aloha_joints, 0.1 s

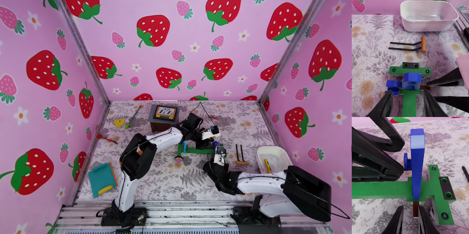R joints 57 78 23 6 50 44, 259 -143 71, 87 -6 -49, -9 -99 -5, 23. L joints -43 119 88 -16 40 35, 315 -130 125, -7 -81 -58, -100 7 2, 42. Camera -122 61 885, 64 0 -77, -1 -100 -1
[-0.742, 2.072, 1.529, -0.278, 0.700, 0.603, 0.46, 0.997, 1.370, 0.394, 0.113, 0.870, 0.760, 0.25]

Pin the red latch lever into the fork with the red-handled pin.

[-0.677, 1.943, 1.498, -0.387, 0.657, 0.579, 0.45, 1.026, 1.306, 0.460, -0.115, 0.896, 0.789, 0.26]
